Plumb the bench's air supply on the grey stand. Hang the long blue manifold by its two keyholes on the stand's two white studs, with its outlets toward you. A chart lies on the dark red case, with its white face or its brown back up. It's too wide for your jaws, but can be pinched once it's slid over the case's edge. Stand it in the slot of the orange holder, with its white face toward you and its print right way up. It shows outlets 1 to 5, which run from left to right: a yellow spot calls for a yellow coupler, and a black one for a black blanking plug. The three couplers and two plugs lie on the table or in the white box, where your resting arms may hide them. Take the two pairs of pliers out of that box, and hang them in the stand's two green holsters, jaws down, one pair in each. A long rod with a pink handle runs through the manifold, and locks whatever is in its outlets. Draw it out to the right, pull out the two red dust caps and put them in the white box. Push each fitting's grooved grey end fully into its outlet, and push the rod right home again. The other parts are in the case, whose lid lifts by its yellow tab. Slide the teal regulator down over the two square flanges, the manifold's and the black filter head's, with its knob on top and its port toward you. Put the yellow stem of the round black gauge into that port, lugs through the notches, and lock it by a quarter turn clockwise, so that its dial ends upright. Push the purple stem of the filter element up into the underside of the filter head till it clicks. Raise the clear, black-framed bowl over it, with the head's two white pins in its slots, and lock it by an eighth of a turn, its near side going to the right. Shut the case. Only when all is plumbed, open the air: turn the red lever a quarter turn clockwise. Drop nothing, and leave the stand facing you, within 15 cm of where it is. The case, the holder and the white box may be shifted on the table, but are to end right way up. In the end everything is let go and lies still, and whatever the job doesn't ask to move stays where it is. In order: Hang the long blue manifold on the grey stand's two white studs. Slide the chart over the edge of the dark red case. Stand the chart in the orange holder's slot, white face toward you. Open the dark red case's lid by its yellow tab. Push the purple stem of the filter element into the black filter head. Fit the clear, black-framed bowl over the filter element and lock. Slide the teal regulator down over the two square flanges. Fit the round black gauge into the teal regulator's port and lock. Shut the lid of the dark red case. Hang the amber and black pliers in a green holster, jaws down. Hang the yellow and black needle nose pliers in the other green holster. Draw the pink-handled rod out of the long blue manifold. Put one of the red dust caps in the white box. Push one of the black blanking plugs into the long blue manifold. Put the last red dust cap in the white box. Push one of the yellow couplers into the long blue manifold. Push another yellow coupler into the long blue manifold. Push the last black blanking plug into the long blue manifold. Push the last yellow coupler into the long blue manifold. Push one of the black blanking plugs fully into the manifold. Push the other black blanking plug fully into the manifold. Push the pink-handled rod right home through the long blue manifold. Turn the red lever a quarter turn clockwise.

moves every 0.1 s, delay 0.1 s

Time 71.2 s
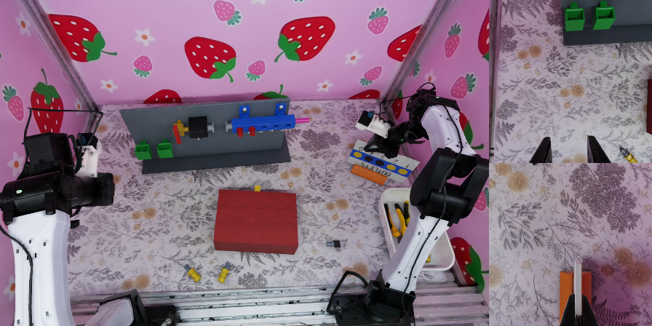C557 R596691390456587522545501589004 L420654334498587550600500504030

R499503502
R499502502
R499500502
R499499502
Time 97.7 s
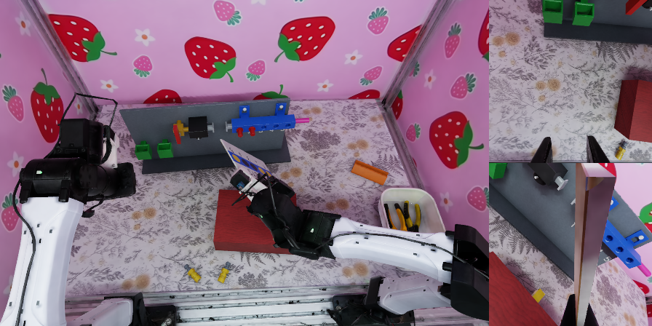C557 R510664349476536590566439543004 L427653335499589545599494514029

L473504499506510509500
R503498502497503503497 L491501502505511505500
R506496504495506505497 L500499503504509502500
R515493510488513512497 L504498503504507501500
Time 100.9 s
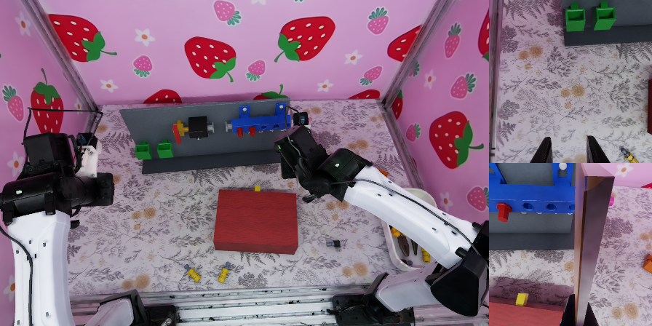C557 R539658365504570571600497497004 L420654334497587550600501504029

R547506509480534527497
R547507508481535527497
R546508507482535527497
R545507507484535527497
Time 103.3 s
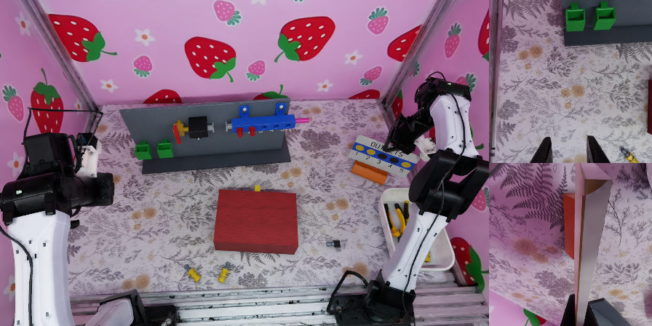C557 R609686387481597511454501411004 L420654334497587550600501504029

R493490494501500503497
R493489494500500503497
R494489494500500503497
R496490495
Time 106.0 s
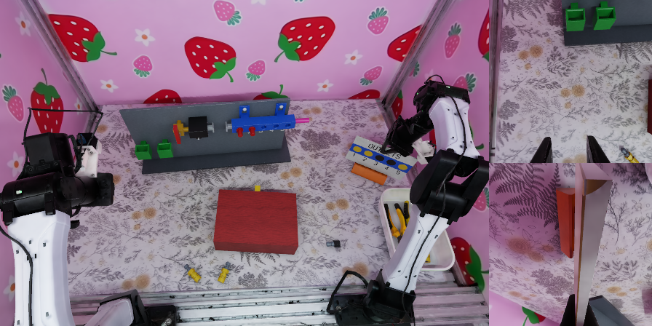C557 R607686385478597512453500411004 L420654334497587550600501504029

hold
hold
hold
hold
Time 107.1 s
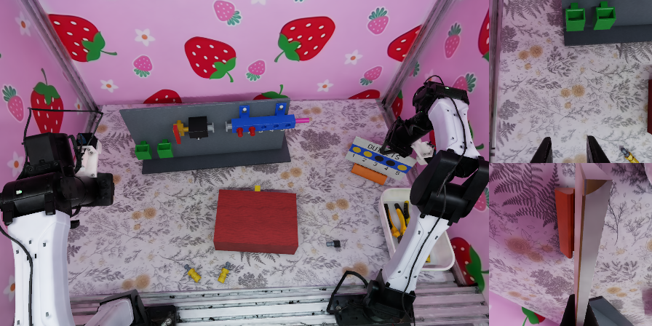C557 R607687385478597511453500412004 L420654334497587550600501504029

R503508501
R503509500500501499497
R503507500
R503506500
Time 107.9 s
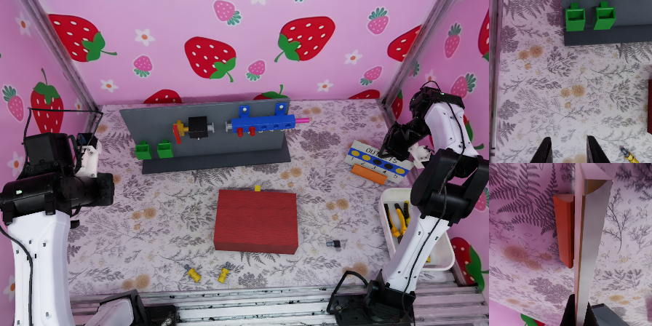C557 R607692385479597512453501412004 L420654334497587550600501504029

R502505501
R502505501
R502505500
R501505500
R501505500
R501505500
R501505500
R501505500
R501505500
R501505500
R501505500
R501504500
R500504500
R500504500
R500504500
R500504500
R500504500
R500504500
R501504500
R501504500
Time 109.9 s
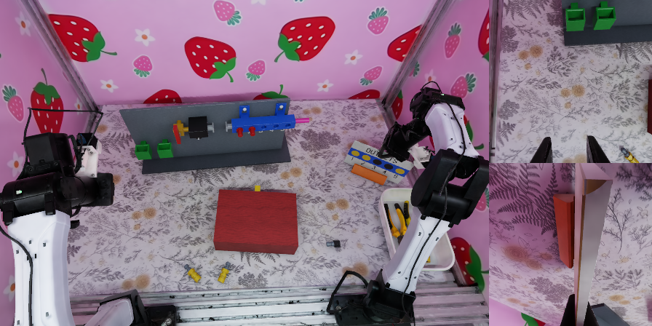C557 R607692385479597513453501412004 L420654334497587550600501504029

R501504499
R500503499
R500503499
R500503499499499500529
R501503499499499500529
R500501499499499500520
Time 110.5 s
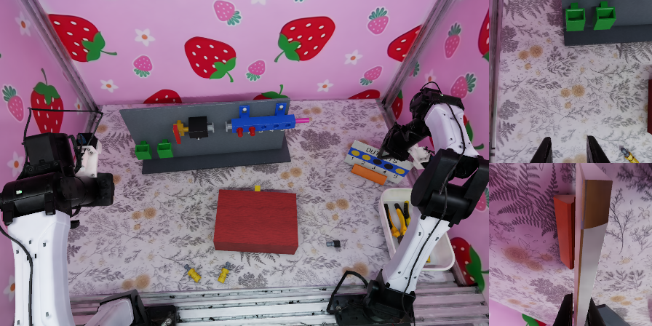C557 R608695385480597511452500412031 L420654334497587550600501504029

R499493500
R498490501
R498491500
R498491501
R498491501
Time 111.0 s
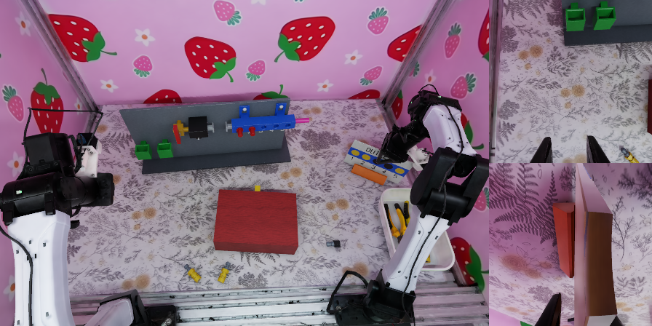C557 R608695385480597510452499412031 L420654334497587550600501504029

R498491501
R499493501
R500495500
R500495500
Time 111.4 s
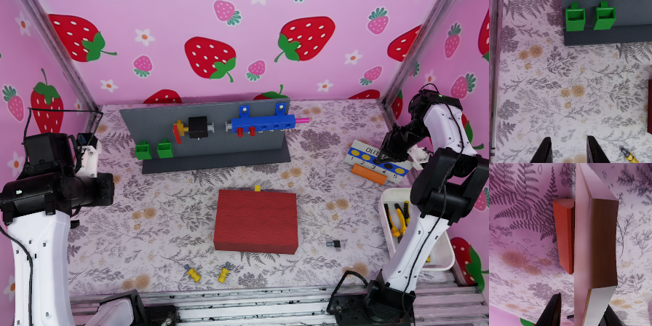C557 R608694385479597511453499412031 L420654334497587550600501504029

R500496500
R500496500
R500496500
R500497500
R500497500
hold
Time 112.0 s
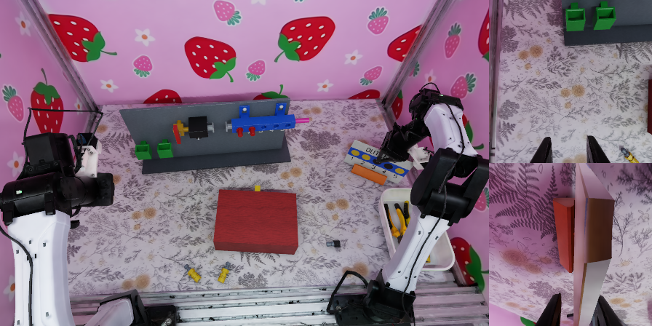C557 R608693385479597512453500412031 L420654334497587550600501504029

hold
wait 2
R501497500501501501500 L508502502499500500500
R501492500501503501500 L515505504498501500500
R501480499502506503500 L533511508497501499500
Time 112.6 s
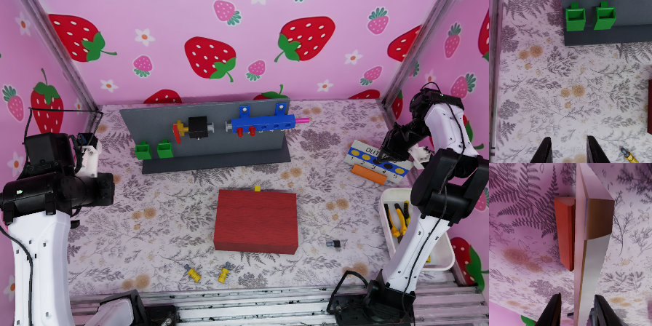C557 R607692385479597512453501412031 L422654335498587550600501503029

R502468499503509505500 L545517512495500499500
R501457498504511506500 L554521516495499499500
R501453496504511506500 L555521520495496499500
R495455488506499502500 L554521521496493500500
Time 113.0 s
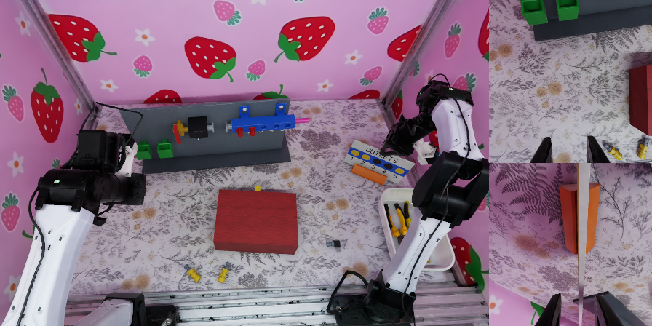C557 R608681386477595519447504415031 L441660337503590543600500493029

R487459483508486497500 L555520522496492500500
R482467478510474492500 L556518523497492500500
R482475477511467488500 L558514525499493499500
R481485477510462485500 L560511526500494498505
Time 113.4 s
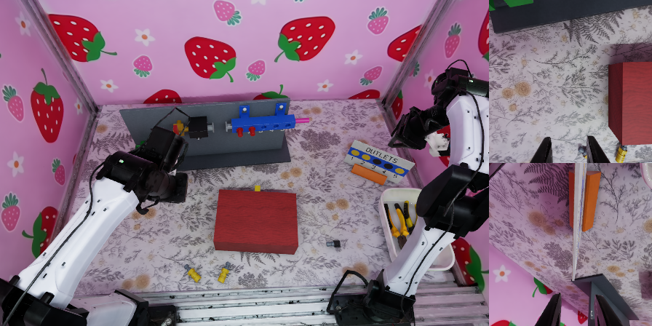C557 R605668381478594527458516411031 L459669341501594534600501492029

R483490480510460483500 L562511525500495498505
R487492481510459481500 L563512525500495498507
R489491482511459480500 L564514524499496498505
R490491483512459479500 L563515523499496498500
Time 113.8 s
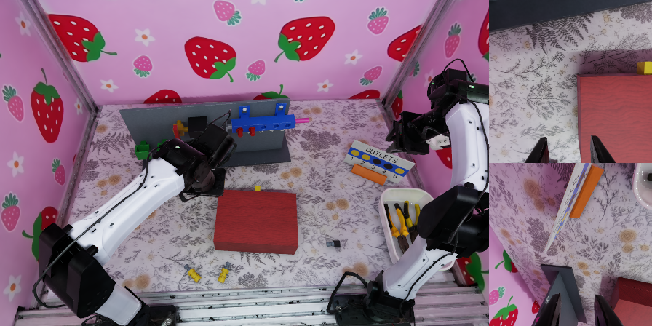C557 R597661371482594528503529404031 L482675348502596529600501492037

R491491484513459479500 L563516522499496499500
R492493484513458478500 L563517520500496499500
R493494485512459478500 L563518518500497500500
R494496485512459477500 L545525516500497501500
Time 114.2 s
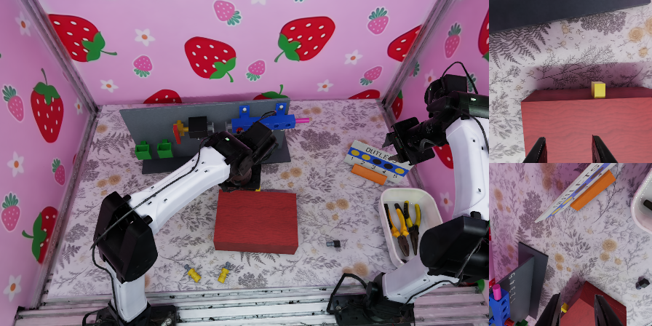C557 R593656362486593534545536418031 L505681354504596528600498492038

R494496486512459477500 L528530515500497502500
R495498486512459476500 L509527511500496502500
R495498487512459475500 L503520512501496501500
R496500487511460475500 L501511510502497500500
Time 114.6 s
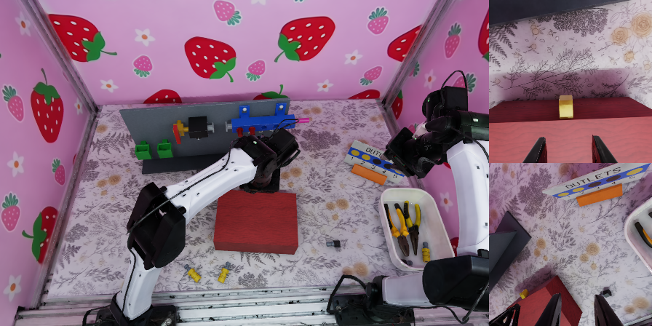C557 R589654354490592539576532443031 L512688356503596527600499492038

R496500488511460474500 L499509508
R497502489511462475500 L497510506500498502500
R498502490510463475500 L496509505500498503500
R500502496509470480500 L496509505500498503500
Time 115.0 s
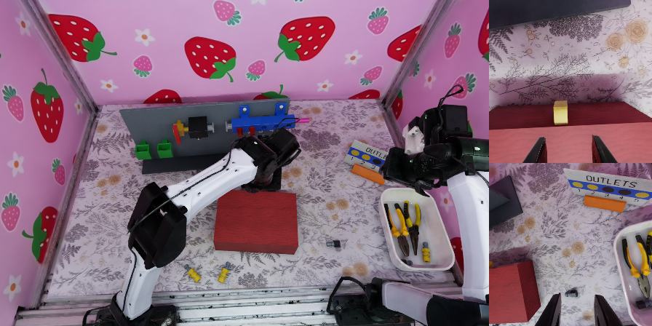C557 R587654345494589545597516480031 L513689357505596528600497492038

R501502502507477484500 L496509505500498503500
R501503508505486489500 L496508504500498502500
R501504511503492493500 L497504504
R501503513503496496500 L498501502
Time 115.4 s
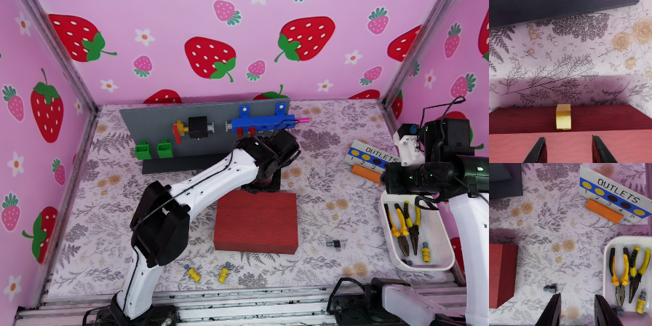C557 R586653342497587548600502503031 L512691358502596528600500494038

R502502513502498498500
R502503512
R502503512
R501503511
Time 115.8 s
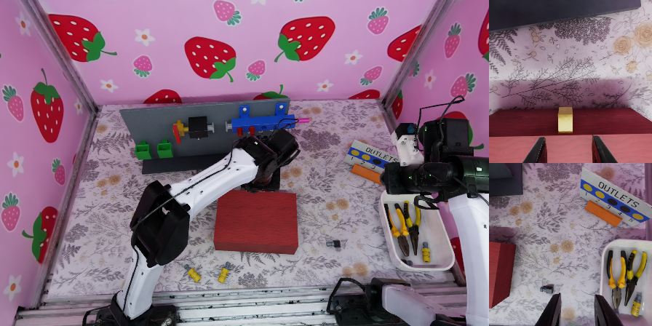C557 R586653343497587550600500505031 L512691359502596529600500494038

R501503508
R501502505
R501501502
hold
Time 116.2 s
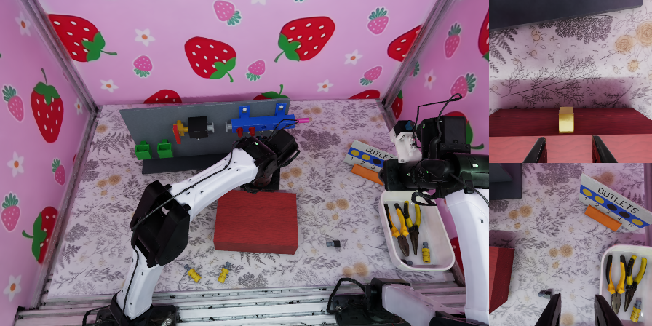C557 R587654345497586550600500506031 L512691358502596528600500494038

hold
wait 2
L499507504
L498513506
L497517508
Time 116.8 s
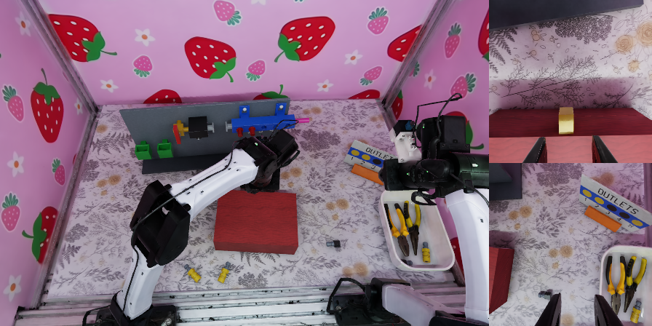C557 R587654345497586550600500506031 L512693358502596528600500494038

L498515509
L500513509501500499500
L501513508
L501514506
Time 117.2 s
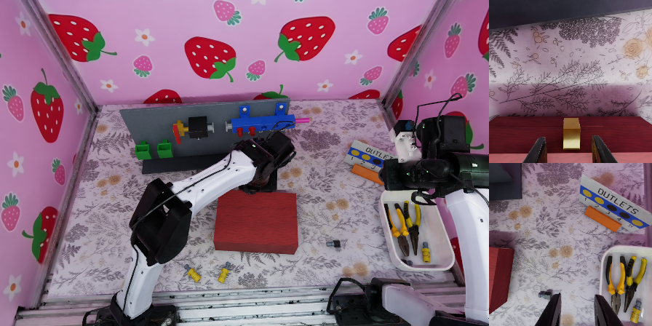C557 R587654345497586550600500506031 L511696360502596529600499496038

L501514506
L501514506
L501513505
L500511504
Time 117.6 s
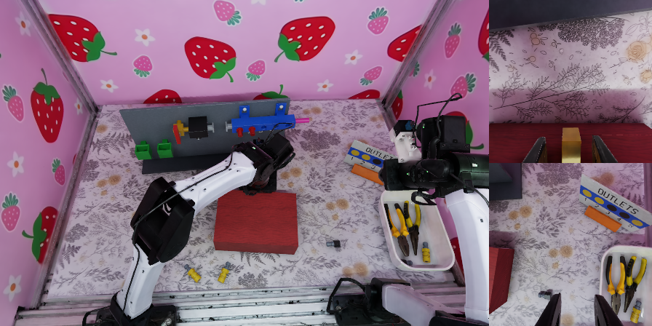C557 R587654345497586550600500506031 L511699362502596530600499496038

L500508503
L500506502
L500505502
L499506501
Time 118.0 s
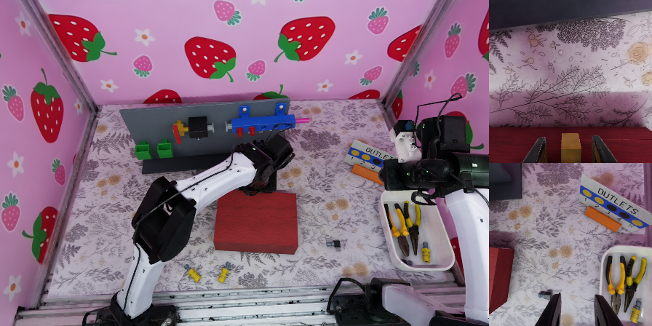C557 R587654345497586550600500506031 L511700362502595530600499496038

L499506501
L499505501
L500503500
hold
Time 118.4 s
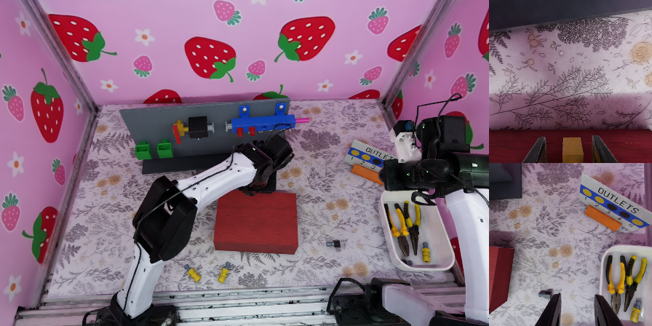C557 R587654345497587550600500506031 L511701362502596529600500495038

hold
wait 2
L501499500500500500495
L501499500500500500495
L501499500500500500494
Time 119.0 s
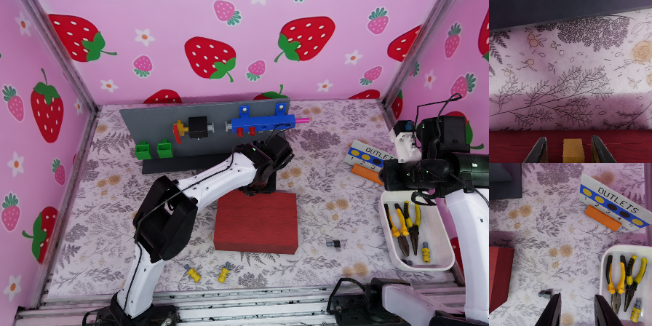C557 R587654345497587550600500506031 L511701362502596529600500495035

L501499500500500500494
L501499500500500500494
L501499500500500500494
L501499500500500500494
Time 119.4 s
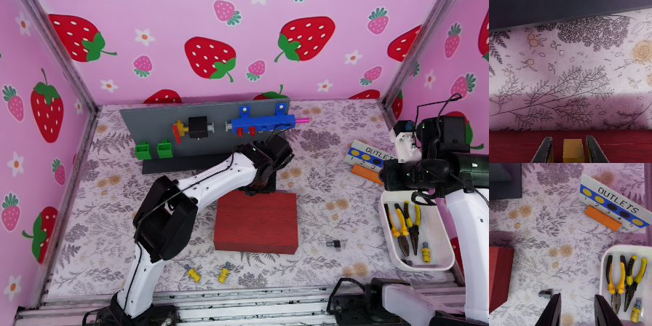C557 R587654345497587550600500506031 L511702362502596529600500495025

L501498500500500500494
L501498500500500500494
L500498500500500500494
L499498500501500500494
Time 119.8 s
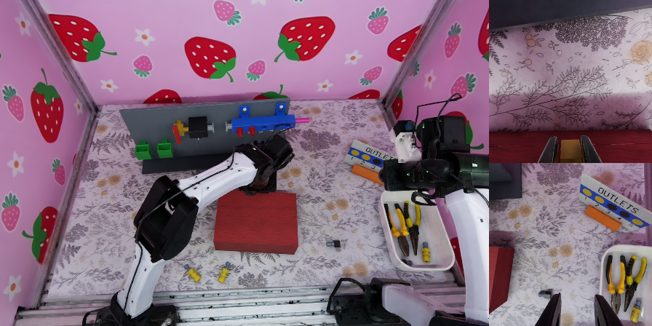C557 R587654345497587550600500506031 L511702362503596529600499495017

L498499501501500501494
L498499500501500501495
L498499500501500501495
L498499500501500501507
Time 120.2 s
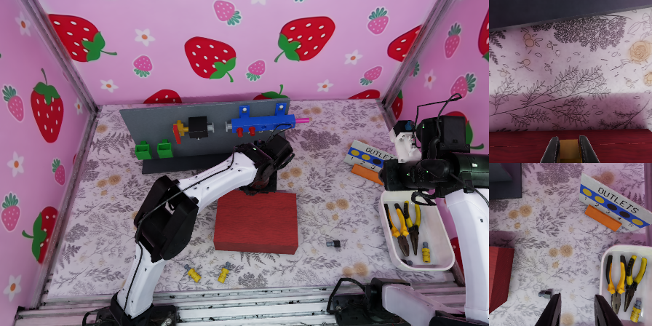C557 R587654345497587550600500506031 L511702362503596529600499495016

L498499500
L498499500
L498499501
L498499501
L498499501
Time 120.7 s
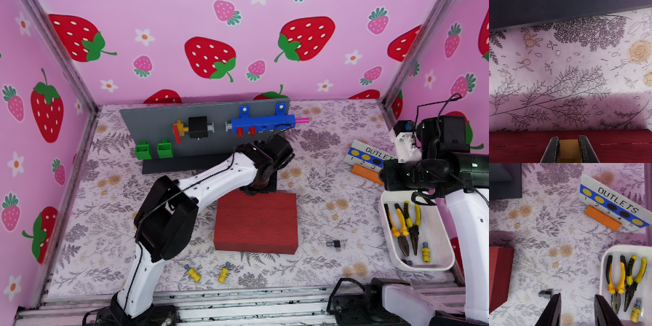C557 R587654345497587550600500506031 L511702362503596529600499495016

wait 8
L499499504
L499499507
L500499510
L500499513
L500499514
L499499516
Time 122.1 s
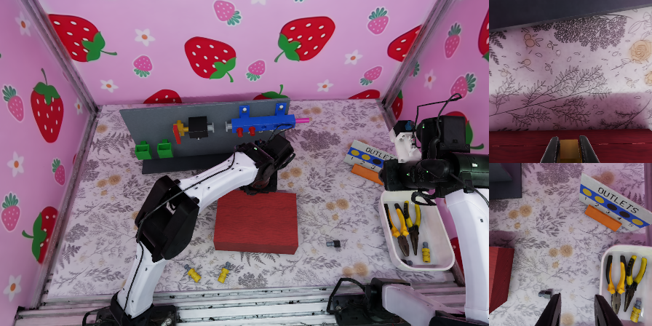C557 R587654345497587550600500506031 L511702362501596528600500494016

L500499519
L500499520
L500498520
L500498520503499498500
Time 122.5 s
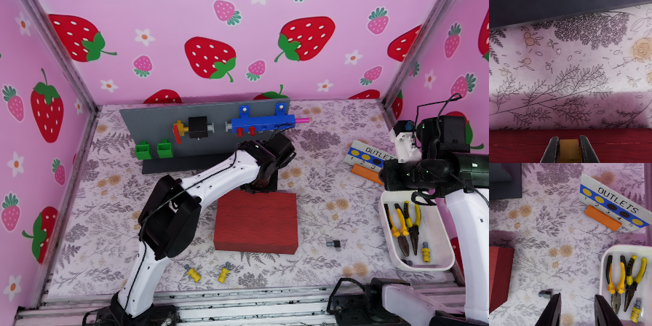C557 R587654345497587550600500506031 L511702362500597526600501494016

L500498520503499498500
L500498520504499498500
L500498520504499497500
L500498520504499497500
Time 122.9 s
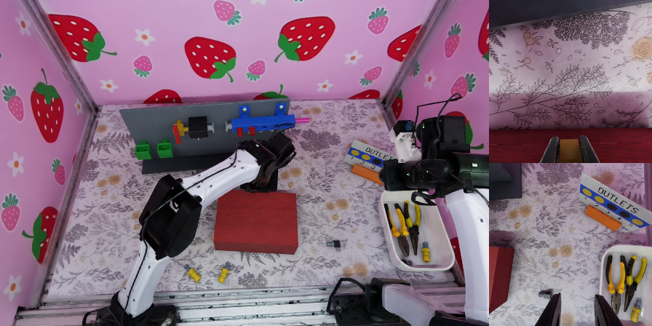C557 R587654345497587550600500506031 L511702362500597525600501493016

L500498520504499498500
L500498519505498498500
L500498518505498498500
L500498518505498498500
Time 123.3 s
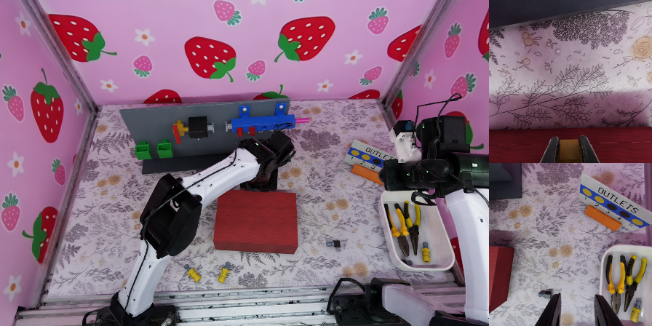C557 R587654345497587550600500506031 L511702363501597524600501493016

L500498518505498498500
L500498518505498498500
L500498518505498498500
L500498518505498498500
L500498518505498498500
L500498518506498497500
L500498518506498498500
L500498518506498497500
L501497518506498497500
L501496518507498497500
L502492518509498497500
L502488517511498497500
L502484518513497496500
L502480518516497496500
L502475518518497496500
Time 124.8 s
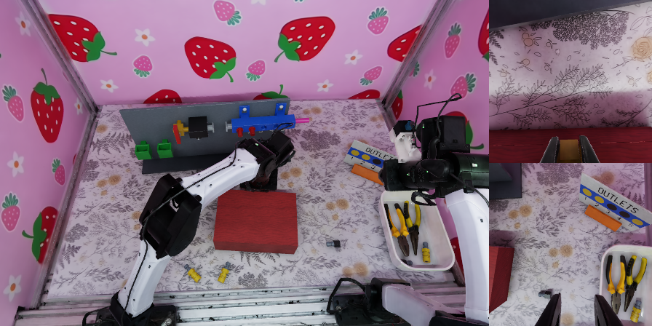C557 R587654345497587550600500506031 L511702363502597525600500493016

L503471519519496496500
L503468518519496496500
L503465518520496496500
L503465518519495496500
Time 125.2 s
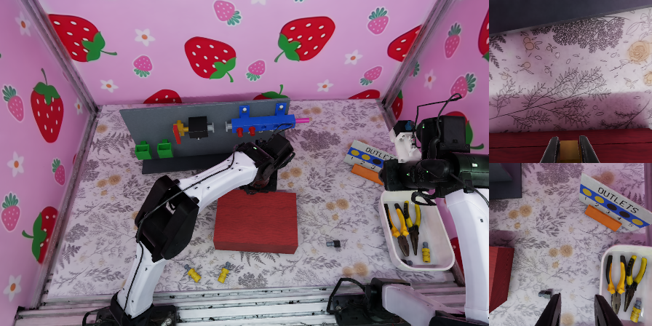C557 R587654345497587550600500506031 L511701363502595530600500492016

L503465519518495496500
L503468519516495496500
L503469519516496495500
L503469519516496495500
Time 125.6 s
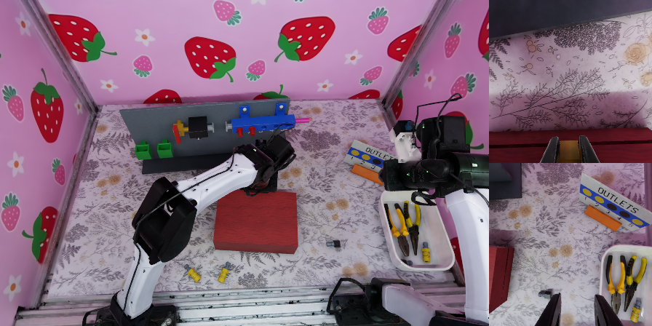C557 R587654345497587550600500506031 L511700363502595532600501492016

L503469519516496495500
L503469519515495495500
L503470519515495495500
L503471519514496496500
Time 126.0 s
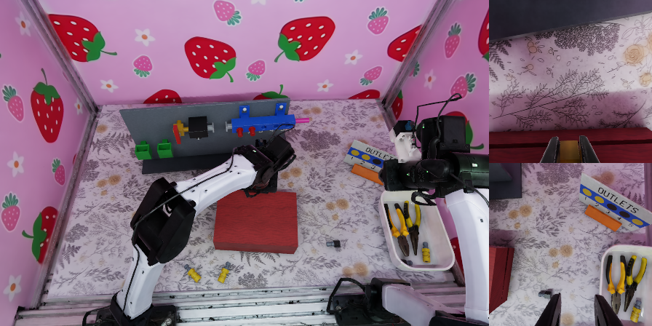C557 R587654345497587550600500506031 L511699363502594535600501492016

L504476518512496495500
L505483515509497495500
L506489511506498495500
L506492509504499496500
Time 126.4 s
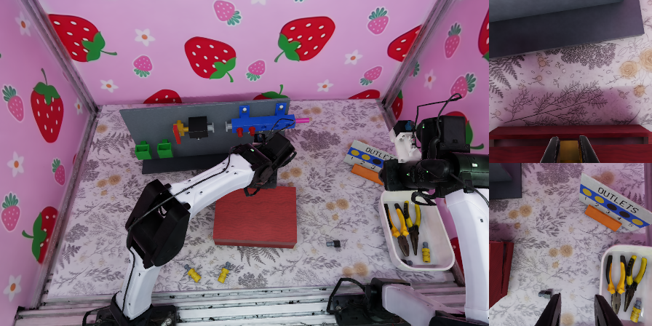C557 R587654345497587550600500506031 L511694366501591542600501495016

L506494507503499496500
L506495506502499496500
L506496506502499496500
L505496504502500497500
